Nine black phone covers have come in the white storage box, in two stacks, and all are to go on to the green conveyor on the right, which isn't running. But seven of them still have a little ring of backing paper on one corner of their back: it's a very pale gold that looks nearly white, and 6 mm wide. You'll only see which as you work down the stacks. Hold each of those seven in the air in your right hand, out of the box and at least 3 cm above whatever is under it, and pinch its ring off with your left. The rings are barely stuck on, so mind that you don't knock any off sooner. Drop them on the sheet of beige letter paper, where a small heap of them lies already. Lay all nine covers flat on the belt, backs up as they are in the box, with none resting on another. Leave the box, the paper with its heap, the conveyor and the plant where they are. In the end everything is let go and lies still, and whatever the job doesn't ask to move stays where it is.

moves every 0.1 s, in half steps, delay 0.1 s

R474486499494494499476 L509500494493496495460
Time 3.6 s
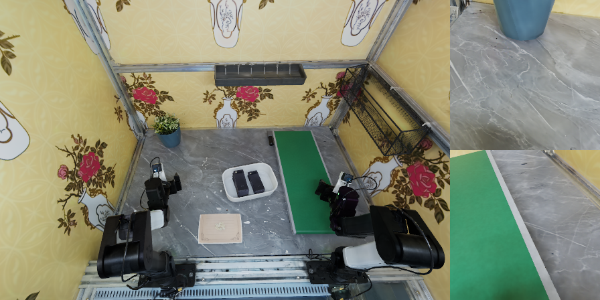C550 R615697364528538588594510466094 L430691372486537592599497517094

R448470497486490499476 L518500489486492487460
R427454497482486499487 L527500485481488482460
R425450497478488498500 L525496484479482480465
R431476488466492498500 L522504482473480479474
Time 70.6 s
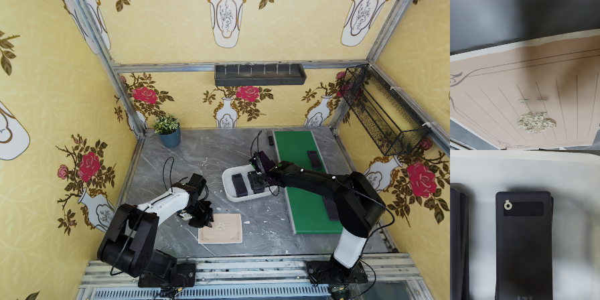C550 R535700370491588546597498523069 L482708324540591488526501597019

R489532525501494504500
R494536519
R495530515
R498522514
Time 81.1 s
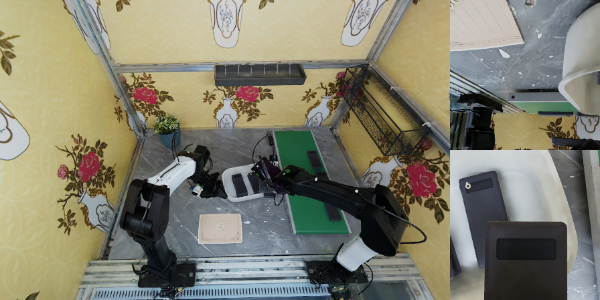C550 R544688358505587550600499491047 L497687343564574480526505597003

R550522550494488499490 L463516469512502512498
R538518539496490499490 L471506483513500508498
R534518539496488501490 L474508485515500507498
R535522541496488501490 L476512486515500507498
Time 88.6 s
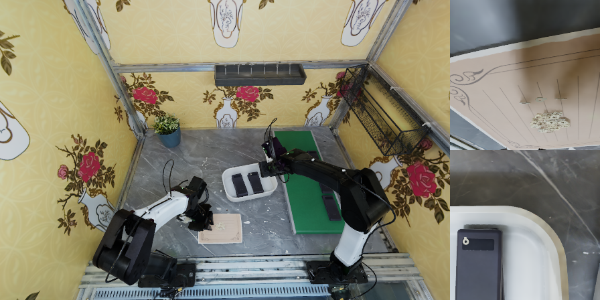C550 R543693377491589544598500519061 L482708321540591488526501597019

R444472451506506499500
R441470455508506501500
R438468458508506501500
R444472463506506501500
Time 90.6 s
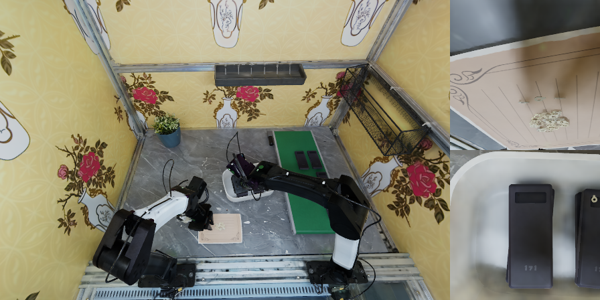C550 R515690360488588545597500525061 L482708321540591489526501597019

R510494502504506499500
R508494499504506499500
R506494499
R505496497
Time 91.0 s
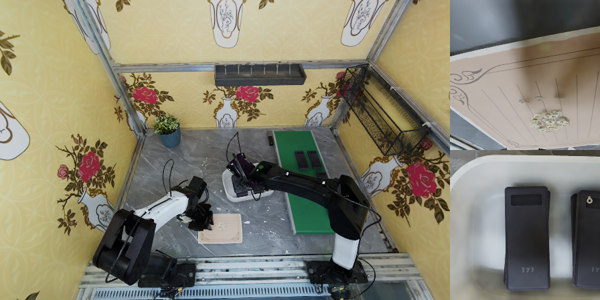C550 R516689361490588547597500522061 L482708321540591489526501597019

R505496497
R505496497
R503496496
R500494498
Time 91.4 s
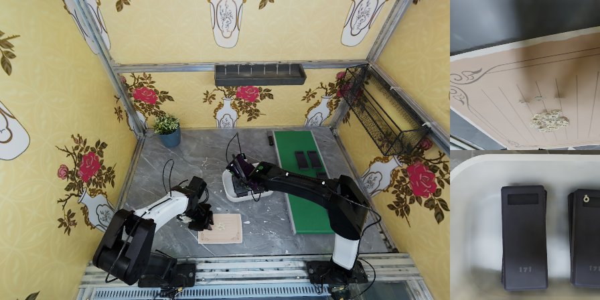C550 R516690361491588547598499522061 L482708321540591489526501597019

R500492498
R500492500
R500494500
hold
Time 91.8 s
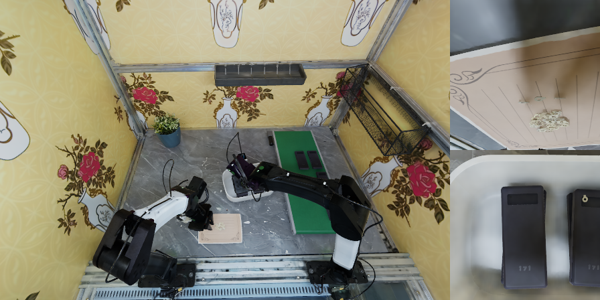C550 R517689360490587547598499522061 L482708321540591489526501597019

hold
hold
R497526518498496498509
R492550535498494498509
R487570549498492500505
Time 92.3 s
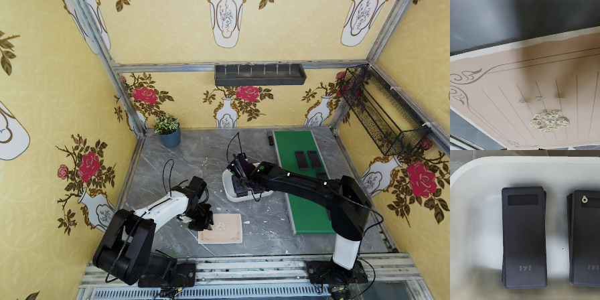C550 R516689361489587548597500522069 L482708321540591489526501597019

R488576547498492500500
R489578539496494499500
R484568530498494500500
R481562527498494502500
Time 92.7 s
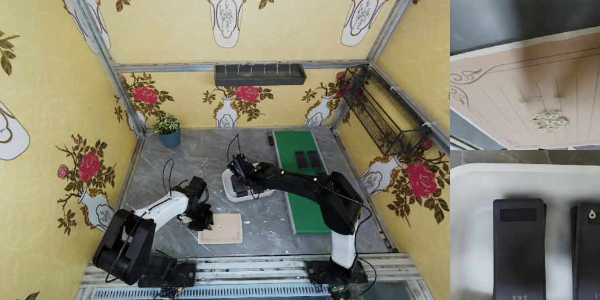C550 R516697367490587548597499523069 L482708321540591489526501597019

R486560524
R490556521
R493550519
R493548515
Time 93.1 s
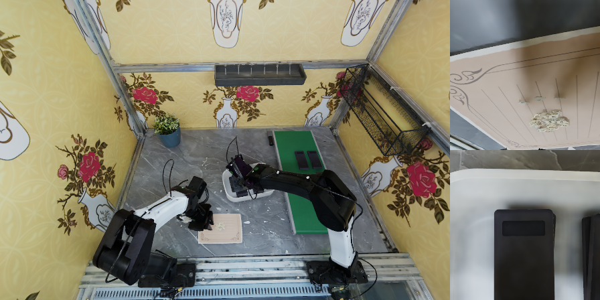C550 R514702369489587548597499524069 L482708321540591489526501597019

R493548515
R496548513
R496550513
R496544511
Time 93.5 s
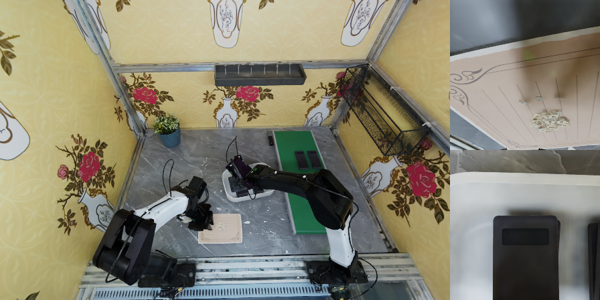C550 R514704370488587548597499524069 L482708321540591489526501597019

R497540508
R497534506
R499532506
R499532506
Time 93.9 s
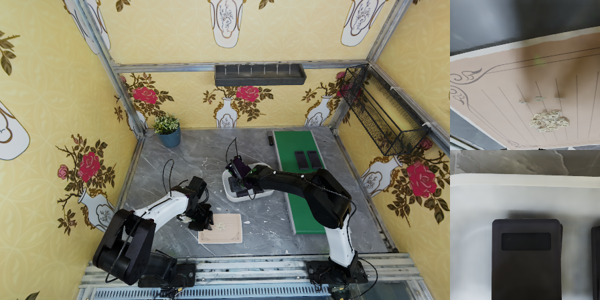C550 R514705371488587548597500524069 L482708321540591489526501597019

R499532504
R499528504
R500516502
R498504502
